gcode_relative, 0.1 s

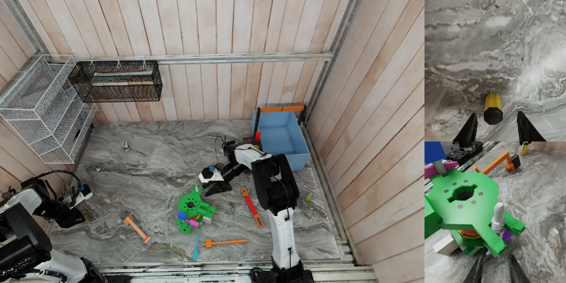R 307 -57 82, -35 78 -52, 91 41 1, 31. L 234 434 48, 18 -17 -97, -64 -77 1, 45. Camera -115 -96 903, 63 1 -78, -2 -100 -3

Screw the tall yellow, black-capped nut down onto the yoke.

T1 G91 G1 X0.0 Y0.0 Z0.0 A0.0 B0.0 C0.0 S31.0
T2 G91 G1 X0.3 Y0.0 Z-3.1 A0.0 B0.0 C0.0 S45.6
